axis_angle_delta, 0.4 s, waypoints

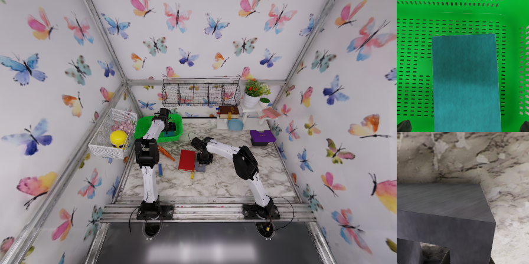R 294 14 33, -2 0 -100, -10 -99 0, 20. L 544 298 116, 47 8 -88, 17 -99 0, 95. Camera -124 59 888, 64 0 -77, 0 -100 0

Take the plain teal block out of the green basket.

right position: 2.0 -3.9 -0.2; rotation: 0.08 -0.04 1.00 3.7; gripper: 0.0
left position: 2.6 0.4 -2.8; rotation: -0.08 -0.50 0.86 3.3; gripper: 9.6
